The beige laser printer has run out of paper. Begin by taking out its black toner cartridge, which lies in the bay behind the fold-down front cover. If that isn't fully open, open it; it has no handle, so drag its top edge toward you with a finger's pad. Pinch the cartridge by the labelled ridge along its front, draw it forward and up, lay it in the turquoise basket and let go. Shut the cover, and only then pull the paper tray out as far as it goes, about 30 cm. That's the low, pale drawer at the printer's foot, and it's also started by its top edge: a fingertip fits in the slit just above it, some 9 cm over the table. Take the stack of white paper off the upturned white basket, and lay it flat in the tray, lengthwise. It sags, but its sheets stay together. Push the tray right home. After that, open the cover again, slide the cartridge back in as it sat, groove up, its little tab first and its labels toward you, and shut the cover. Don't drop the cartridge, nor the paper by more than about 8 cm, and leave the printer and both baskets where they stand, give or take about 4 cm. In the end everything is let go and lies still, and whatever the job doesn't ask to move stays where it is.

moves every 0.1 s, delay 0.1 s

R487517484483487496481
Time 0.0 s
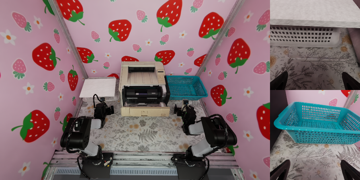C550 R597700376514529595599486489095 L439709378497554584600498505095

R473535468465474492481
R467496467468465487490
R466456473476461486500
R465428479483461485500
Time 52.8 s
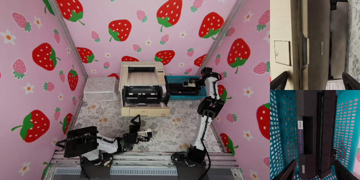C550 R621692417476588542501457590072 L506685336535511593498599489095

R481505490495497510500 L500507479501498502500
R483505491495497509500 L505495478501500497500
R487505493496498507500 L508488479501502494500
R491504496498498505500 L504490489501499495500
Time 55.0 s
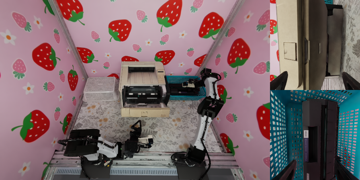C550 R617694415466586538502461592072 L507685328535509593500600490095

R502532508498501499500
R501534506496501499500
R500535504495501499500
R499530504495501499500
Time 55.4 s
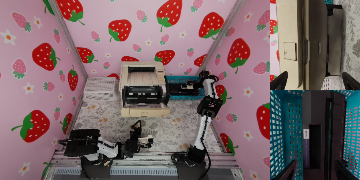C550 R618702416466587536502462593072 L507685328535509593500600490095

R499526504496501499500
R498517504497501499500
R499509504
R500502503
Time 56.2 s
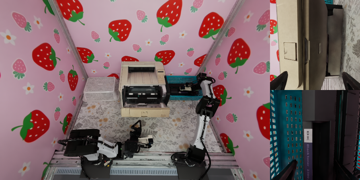C550 R618709418467588534502465594072 L507685328535509593500600490095

R499502499
hold
hold
hold
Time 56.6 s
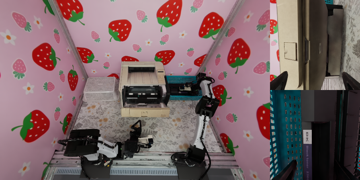C550 R617709418467589533503466594072 L507685328535509593500600490095

hold
R500499500500500500483
R500500500500500500483
R500500500500500500491
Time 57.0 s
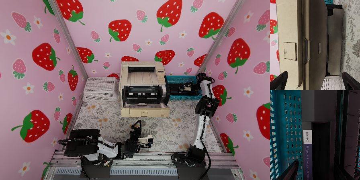C550 R617710418467589533503466594060 L507685328535509593500600490095

hold
hold
hold
R500499500500500500489
R500499500500500500489
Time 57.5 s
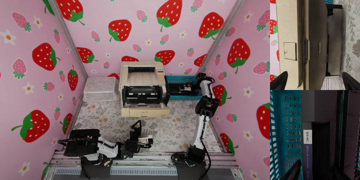C550 R617709418467589533503466594053 L507685328535509593500600490095

R500500500500500500494
hold
hold
hold
R500499501501500501460
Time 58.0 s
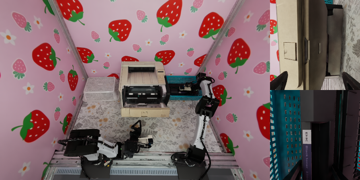C550 R618709418468588533503466594049 L507685328535509593500600490095

R499499502
R499487507506499501490
R498475512510498502490
R498460511513498502490
R498444511516497502490
R498427503516497502490
R497409495517497502490
R496394484517498501490
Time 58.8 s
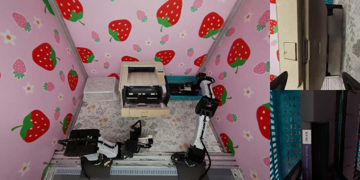C550 R617709417467589532503466594049 L507685328535509593500600490095

R497381478518499501490
R500381483522499499490
R502388490524499498490
R500412498522498499490
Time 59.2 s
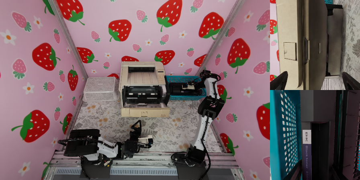C550 R617694409467589531504468595049 L507685328535509593500600490095

R498434503519497500490
R496447507518496500490
R497448510519496500490
R497448513520496499490
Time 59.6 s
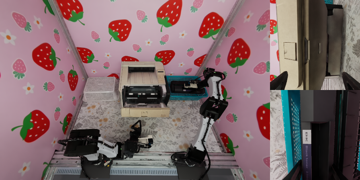C550 R617687405468589532505468595049 L507685328535509593500600490095

R498448513520496499490
R498448513520497500490
R497449512519497500490
R496453510517498500490
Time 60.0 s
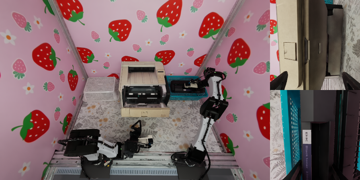C550 R618685406468588535503464593049 L507685328535509593500600490095

R496463508513498500490
R496478506508499501490
R498495504503499501490
R500508503
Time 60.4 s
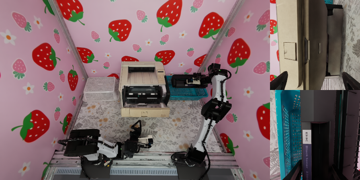C550 R617672408467582547502451587049 L507685328535509593500600490095

R501511501497501500490
R501511501497501500490
R498503488495500501490
R496495474493500502490
R492476457493501502490
R489454441495501501490
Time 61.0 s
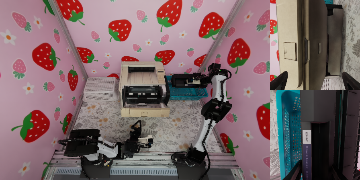C550 R616672407466582546502452588049 L507685328535509593500600490095

R484434433498503500490
R480425432501505499490
R467435434500506499490
R458453438495507501490
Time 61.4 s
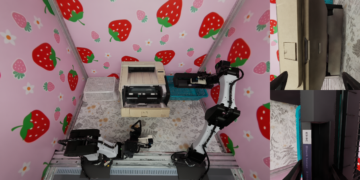C550 R612651390468581550504449586049 L507685328535509593500600490095

R445475447490507502490
R436489458487507502490
R431501467486507501490
R432505473486509499490
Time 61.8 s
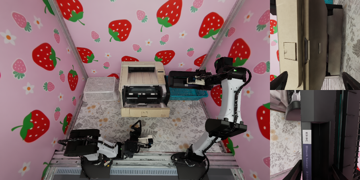C550 R591635374466580550505449586049 L507685328535509593500600490095

R434509479488509498490
R435510484489510496490
R435513489490510496490
R434514493492511495490
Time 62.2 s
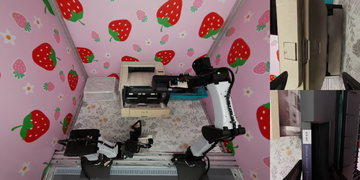C550 R562634364462584539501458591049 L507685328535509593500600490095

R433517498493510495490
R431521504494510494490
R434530510494509493490
R438536513495508491490
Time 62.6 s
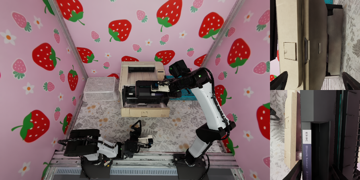C550 R535635355458586530498466594049 L507685328535509593500600490095

R455533516497508491490
R469526519501508492490
R488517520503509492490
R500510521506509493490
